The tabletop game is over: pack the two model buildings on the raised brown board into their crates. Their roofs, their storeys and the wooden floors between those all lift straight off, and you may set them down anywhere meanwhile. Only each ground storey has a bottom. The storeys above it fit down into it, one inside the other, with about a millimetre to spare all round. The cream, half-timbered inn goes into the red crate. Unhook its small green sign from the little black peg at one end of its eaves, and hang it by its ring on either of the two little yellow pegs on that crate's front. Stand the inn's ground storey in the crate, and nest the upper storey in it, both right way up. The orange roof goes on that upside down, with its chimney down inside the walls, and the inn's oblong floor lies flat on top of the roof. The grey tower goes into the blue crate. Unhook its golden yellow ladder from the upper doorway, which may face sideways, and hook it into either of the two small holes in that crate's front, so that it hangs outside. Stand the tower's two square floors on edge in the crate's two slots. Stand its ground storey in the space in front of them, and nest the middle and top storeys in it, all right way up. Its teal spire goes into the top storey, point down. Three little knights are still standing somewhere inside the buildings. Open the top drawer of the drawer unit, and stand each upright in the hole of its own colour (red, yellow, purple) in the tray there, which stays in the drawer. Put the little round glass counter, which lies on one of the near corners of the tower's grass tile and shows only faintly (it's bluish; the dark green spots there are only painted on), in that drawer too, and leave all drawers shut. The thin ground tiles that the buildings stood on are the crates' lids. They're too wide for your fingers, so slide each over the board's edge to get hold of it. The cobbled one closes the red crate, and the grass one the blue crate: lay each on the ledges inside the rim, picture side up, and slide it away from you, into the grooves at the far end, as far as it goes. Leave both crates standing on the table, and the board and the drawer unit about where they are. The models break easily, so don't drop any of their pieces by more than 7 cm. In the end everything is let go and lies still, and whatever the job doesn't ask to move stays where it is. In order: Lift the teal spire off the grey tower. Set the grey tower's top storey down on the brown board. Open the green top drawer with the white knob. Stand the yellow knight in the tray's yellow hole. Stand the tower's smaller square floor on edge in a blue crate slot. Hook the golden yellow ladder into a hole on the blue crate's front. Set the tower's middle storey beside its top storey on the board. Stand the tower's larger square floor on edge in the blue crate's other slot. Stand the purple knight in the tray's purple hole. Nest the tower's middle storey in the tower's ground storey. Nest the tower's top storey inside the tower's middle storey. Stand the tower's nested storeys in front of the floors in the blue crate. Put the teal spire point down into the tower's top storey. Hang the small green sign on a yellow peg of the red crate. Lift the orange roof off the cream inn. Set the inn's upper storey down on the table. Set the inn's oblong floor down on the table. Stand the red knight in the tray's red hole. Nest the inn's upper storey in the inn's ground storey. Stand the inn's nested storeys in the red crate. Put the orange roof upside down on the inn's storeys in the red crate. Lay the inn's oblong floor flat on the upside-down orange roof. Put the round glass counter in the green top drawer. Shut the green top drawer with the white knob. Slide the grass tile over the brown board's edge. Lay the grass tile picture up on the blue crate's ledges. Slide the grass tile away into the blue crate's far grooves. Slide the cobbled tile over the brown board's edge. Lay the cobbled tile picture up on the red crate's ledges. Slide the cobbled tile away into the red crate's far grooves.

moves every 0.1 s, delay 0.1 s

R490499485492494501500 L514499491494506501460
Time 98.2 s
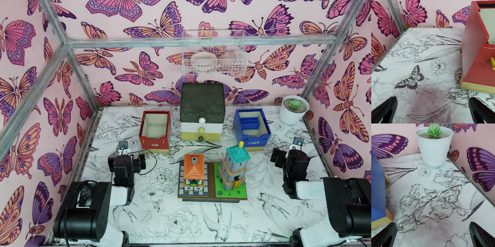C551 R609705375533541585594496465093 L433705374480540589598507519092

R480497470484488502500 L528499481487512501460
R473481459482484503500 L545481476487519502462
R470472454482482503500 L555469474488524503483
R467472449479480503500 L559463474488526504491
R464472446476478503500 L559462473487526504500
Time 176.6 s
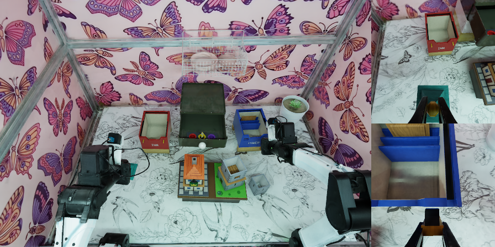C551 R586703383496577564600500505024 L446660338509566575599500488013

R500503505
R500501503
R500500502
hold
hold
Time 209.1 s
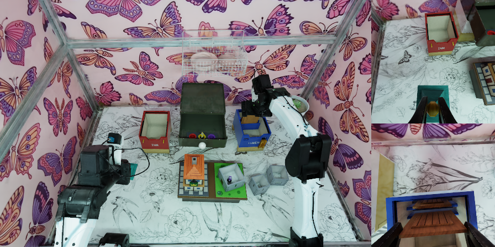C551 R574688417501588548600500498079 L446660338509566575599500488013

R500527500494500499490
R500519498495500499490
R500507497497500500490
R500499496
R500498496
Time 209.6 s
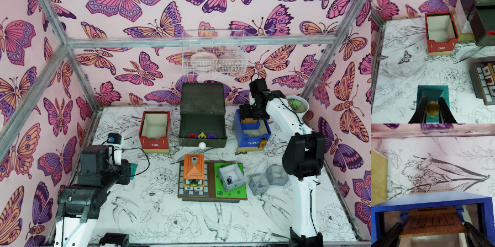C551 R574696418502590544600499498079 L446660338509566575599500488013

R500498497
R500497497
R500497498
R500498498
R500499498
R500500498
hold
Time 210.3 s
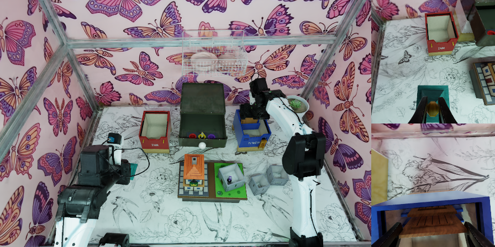C551 R574695418502590544600499498079 L446660338509566575599500488013

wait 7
R500500498499500500514
R500500498499500500508
R500499501500500500505
R498497505503500500500
R498495509505500501500
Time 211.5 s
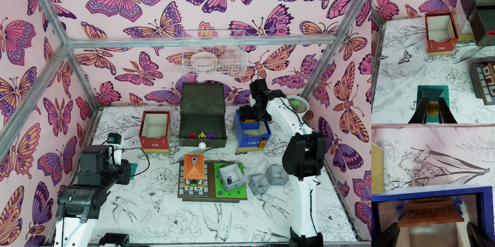C551 R574697415503592539600498498087 L446660338509566575599500488013

R498495510505500501500
R498483502503500500500
R497472493500500500500
R498461489
R500457486500500500500
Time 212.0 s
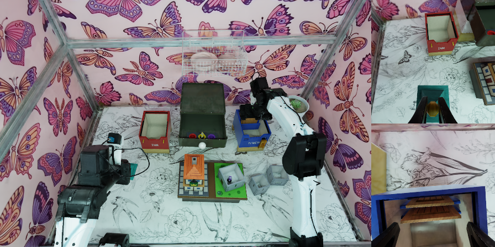C551 R574692415502591540600498498087 L446660338509566575599500488013

R499465482500500500500
R498469480
R492472475500498500500
R486474472501496500500
R480480462500494500460
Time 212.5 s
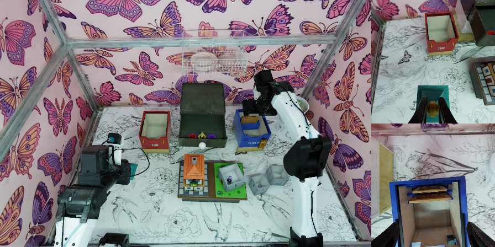C551 R574682410502592540600498499087 L446660338509566575599500488013

R477485455498493500460
R471490443496492500460
R466492434495490500476
R463493425494489500485
R463492423493489501500
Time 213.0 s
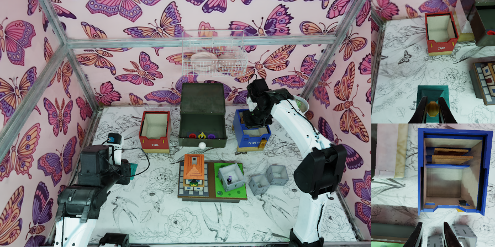C551 R564679388499595532599497511025 L446660338509566575599500488013

R465493421492490501500
R466496420491491500500
R467499421490491499500
R468499423491491499500
R474501439493493500500
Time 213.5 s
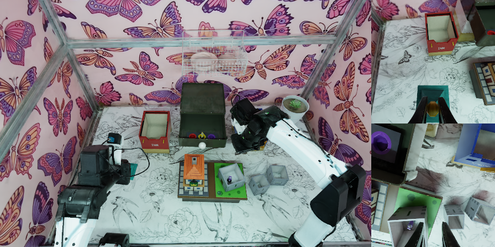C551 R548677358494597523596499529024 L446660338509566575599500488013

R479503452495495501500
R486514470497497501500
R490524480
R496527487498500500500
R499523493499500500500
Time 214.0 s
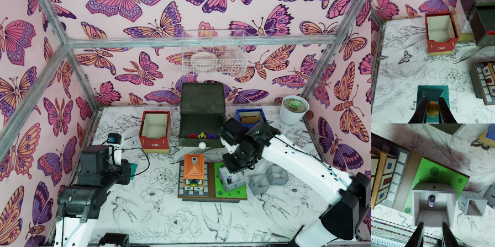C551 R541682342494598516593500537024 L446660338509566575599500488013

R499512497
R498503499
R498498499
R499497498
R500498497
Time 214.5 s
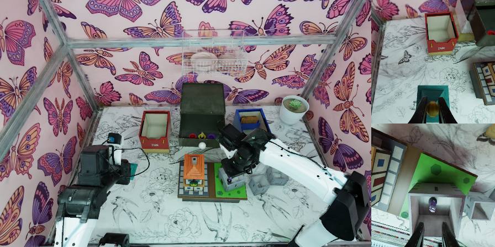C551 R540687341494599515593500537024 L446660338509566575599500488013

R500499497
R500499497
R500499498
hold
hold
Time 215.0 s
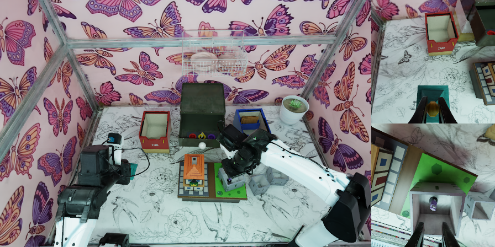C551 R540686340493598516593501537024 L446660338509566575599500488013

hold
R498511505501501501500
R495521510502502502500
R496527509502502501500
R496526509
R498522507500502500500
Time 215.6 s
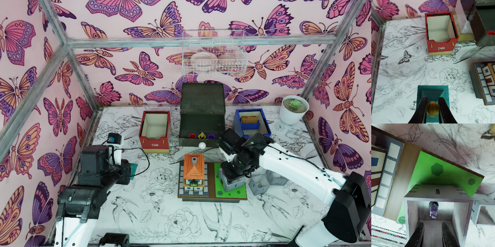C551 R540692340493598516593501536024 L446660338509566575599500488013

R500519505
R500513505
R501510504
R500506505
R500505505
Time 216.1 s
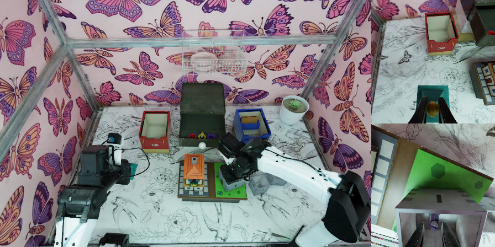C551 R540696340492598517593501536024 L446660338509566575599500488013

R501506504
R501506504
R501505503
R501505502
R501502501
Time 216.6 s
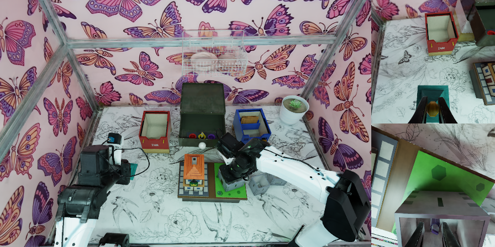C551 R540697341493598516593501536024 L446660338509566575599500488013

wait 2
R502499501
R502499502500499500500
R502499501
R501500500
hold
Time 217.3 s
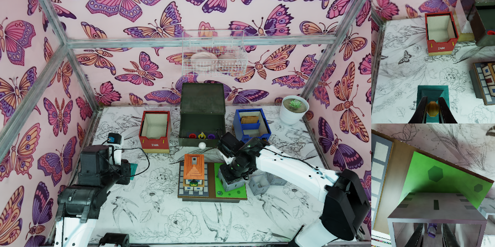C551 R540698342493598516594501535024 L446660338509566575599500488013

hold
hold
hold
R500500499500500500477
R500500499500500500477
R500500500500500500490
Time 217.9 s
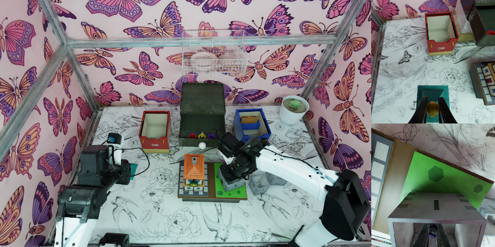C551 R540698342493598516593501536011 L446660338509566575599500488013

R500500499500500500490
R500500500500500500490
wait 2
R501496498
R503492497
R504481495
R506471494499500499490
R503460495
R500455497502500501490
R500459500502500502490
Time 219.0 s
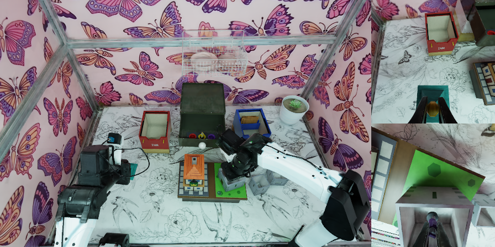C551 R541692341494599515593500536011 L446660338509566575599500488013

R501464502502500502490
R498470508503499502490
R493474513504498502490
R489477521505497502490
R487480528505496501490
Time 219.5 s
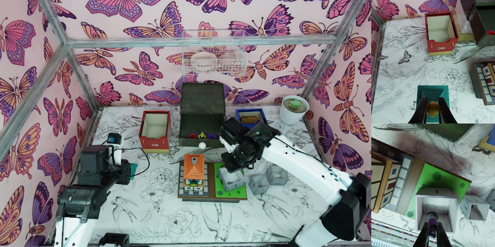C551 R538679344490597520593502537011 L446660338509566575599500488013

R481475540507495501490
R477469549509494502490
R473464555511494504490
R474465555512494503490
R478474550510493503490
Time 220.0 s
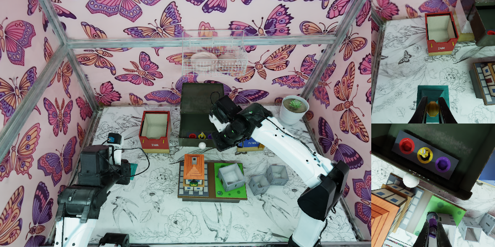C551 R528668363482594530590503543011 L446660338509566575599500488013

R480483545509493502490
R486501541507492501490
R488513539506490501490
R491524535504490500490
R491527535504491501490
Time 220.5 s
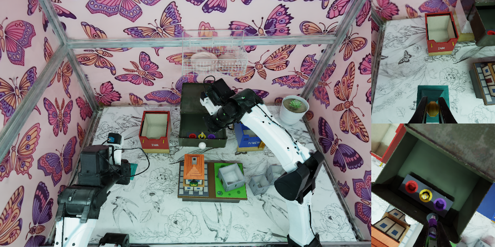C551 R522666380477590538586501550011 L446660338509566575599500488013

R494528524503493501490
R497528514502496501490
R501522503501497501490
R503510497502499502491
R502493498504499503490
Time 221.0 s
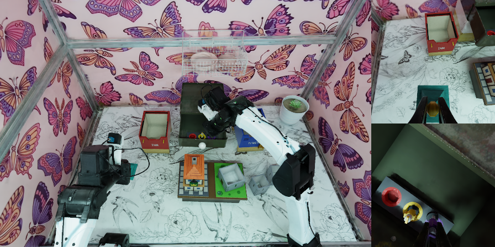C551 R522680385478591534583499555011 L446660338509566575599500488013

R501494497
R499494501
R499493501
R499494501
R499494501
R499494501
R499494501
R499494500
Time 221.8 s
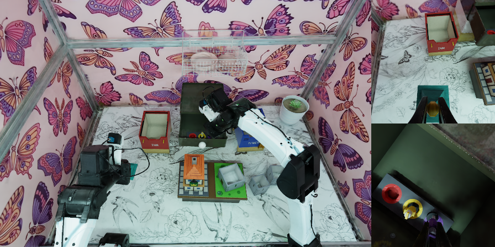C551 R523680384477591535583499556011 L446660338509566575599500488013

R500494500
R500494500
R500495501
R500497501
R500498501
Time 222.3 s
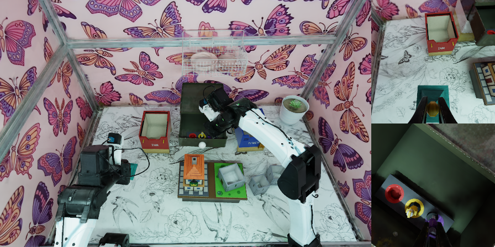C551 R523679384476590536583500556011 L446660338509566575599500488013

R500498501
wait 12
R501501500
R502500501
R502501501
hold
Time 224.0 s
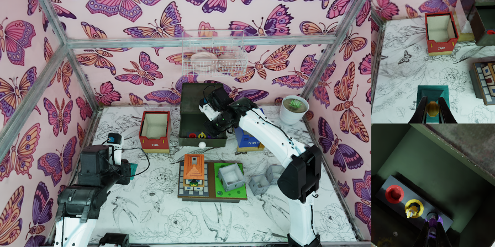C551 R523679384476590536583500556011 L446660338509566575599500488013

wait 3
R499502497
R499504495501499500491
R500507493
R502510491
R502510492
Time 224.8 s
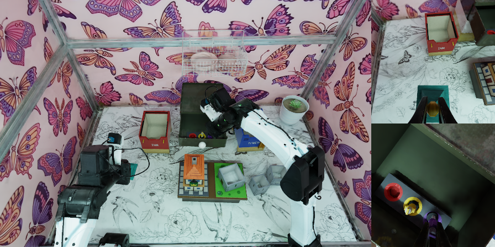C551 R524679383475590537583500556010 L446660338509566575599500488013

R502511493499500499491
R500509495
R499508497
R499507498
R500507497
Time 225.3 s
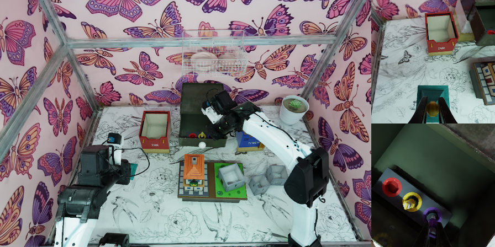C551 R525680382475589537583500556010 L446660338509566575599500488013

R500507497
R500507497
R500506498
R500504499
R500503498
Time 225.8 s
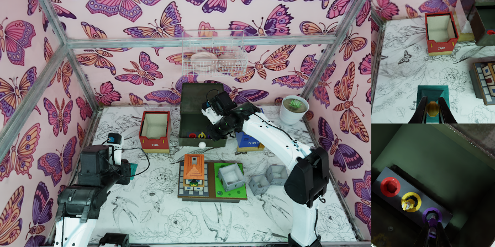C551 R525681382475590537583500556010 L446660338509566575599500488013

R500503498
R500503498
R500503498
R500503498
R500503498
R500503498
R500502498
R500502498
R500503498
R500502498
R500502498
R500502498
R500502498
R500502498
R500502499
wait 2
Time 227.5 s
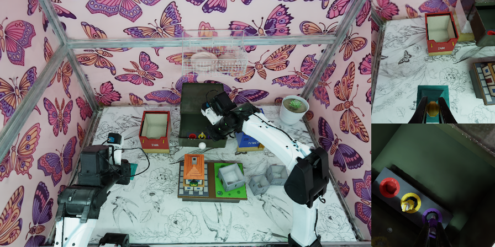C551 R525681381476590537583499556010 L446660338509566575599500488013

hold
R501501500499500500514
R501501500499500500513
R501501500499500500511
hold
R498500503
R498499502
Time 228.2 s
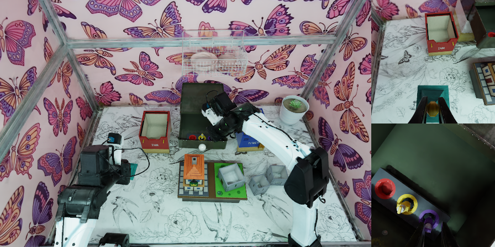C551 R526682381477590536583499556022 L446660338509566575599500488013

R501491499499500500500
R504482495497500499500
R503472497
R502468501500501500500
R510473500501505501500
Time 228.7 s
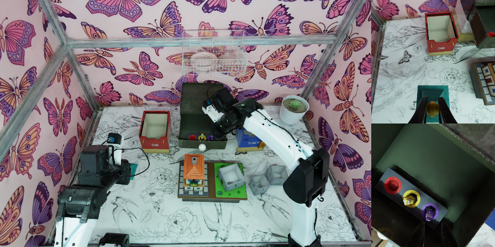C551 R526675380477591535583500556022 L446660338509566575599500488013

R519479498501508501500
R529482495503512501500
R536474493506514502500
R545476490508515504540
R548479491511515505540
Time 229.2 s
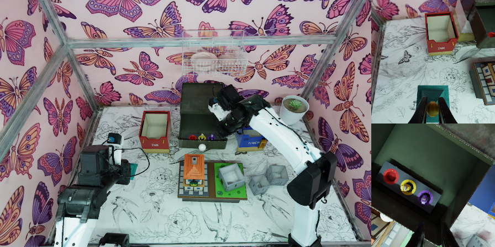C551 R532671376480592534587501549032 L446660338509566575599500488013

R555495488511516504540
R558504488511517503523
R563511487511518503514
R566512487511518503500
R567512485511518502500
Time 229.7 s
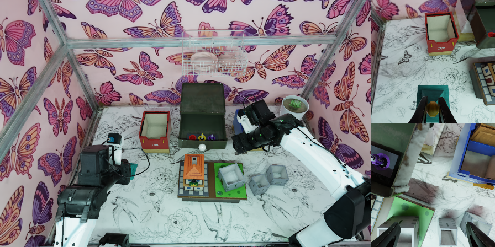C551 R557677364487591539595501530084 L446660338509566575599500488013

R567513484511517502500
R562512485511515501500
R558512487510513501500
R550511493511510500500
R545512498511509500500
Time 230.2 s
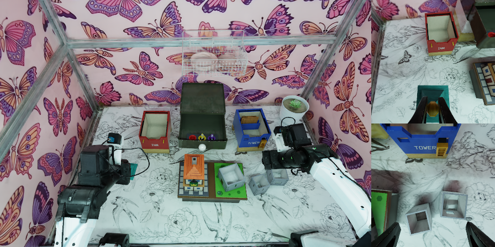C551 R584687352497589545600500505085 L446660338509566575599500488013

R533518506510506499500
R522523513510504499500
R511522514507501499500
R506519512505500499500
R504507513505499499500
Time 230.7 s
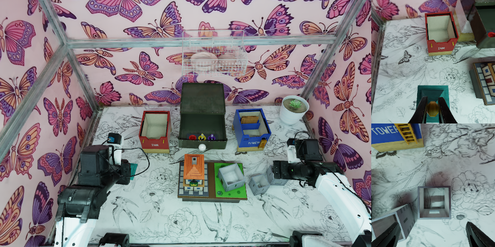C551 R595699349502589546600501496085 L446660338509566575599500488013

R503500512506499499500
R503496511506499499500
R503495509505500499500
R503496507504500499500
R503496507504500499500
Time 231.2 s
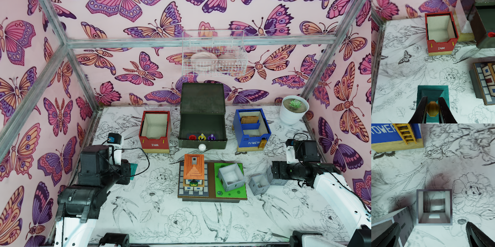C551 R595701350501588547600501496085 L446660338509566575599500488013

R503497506503500499500
R502498504
R501499502
hold
hold
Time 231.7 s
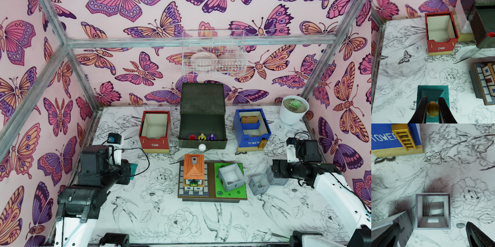C551 R596700352502587550600500496085 L446660338509566575599500488013

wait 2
R500510506502500500500
R500518514504500500500
R500526514
R500524513502500500500
R500517510502500500500
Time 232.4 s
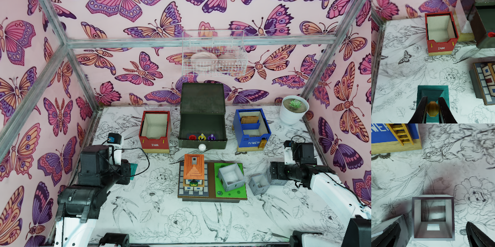C551 R596707353502587549600500496085 L446660338509566575599500488013

R500513507501500500500
R500507504
R500503503
R500500503
R500499502
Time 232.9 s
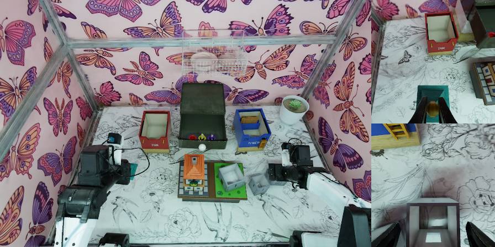C551 R596712354502587549600500496085 L446660338509566575599500488013

hold
hold
hold
R500500500500500500475
R500500500500500500475
R500500500500500500487
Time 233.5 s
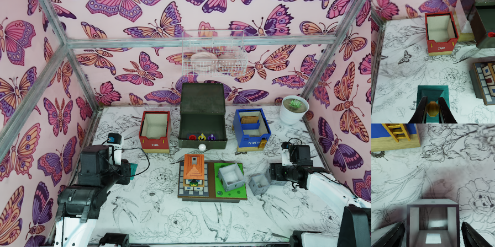C551 R596712355502587550600500496069 L446660338509566575599500488013

R500501500500500500495
R500500500500500500495
R500500500500500500495
R500500500500500500505
hold
R500498498
R500496496
R497486490497500500500
R495475483494499499500
R490452482493499498500
R487432485495498498500
